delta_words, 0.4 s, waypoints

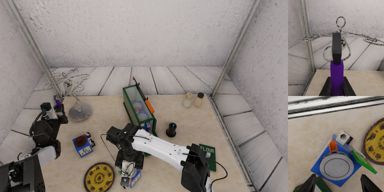R -50 737 256, -4 99 -16, -99 -2 13, 72. L -423 619 515, -8 -8 99, 100 -3 8, 15. Camera 863, 1 72 69, 100 -2 0

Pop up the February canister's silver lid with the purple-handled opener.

R right 1 down 13 near 3 tipaway 0 open 1 L right 1 down 28 away 20 tipnear 2 tipright 1 close 15
